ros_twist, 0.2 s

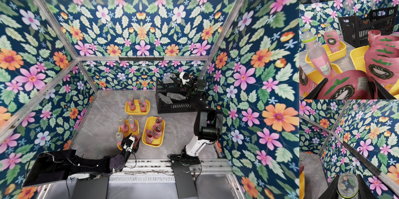R 461 -269 402, 58 79 22, 61 -60 52, 28. L 153 29 149, 86 -51 -11, -52 -84 -17, 62. Camera -56 -50 803, 63 -7 -78, -11 -99 0

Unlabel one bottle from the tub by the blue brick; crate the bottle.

right_twist: {linear: {x: -0.004, y: 0.004, z: 0.001}, angular: {x: -0.01, y: 0.01, z: 0.03}}
right_gripper: {position: 0.000}
left_twist: {linear: {x: 0.002, y: 0.002, z: 0.005}, angular: {x: -0.04, y: 0.00, z: 0.01}}
left_gripper: {position: 0.060}
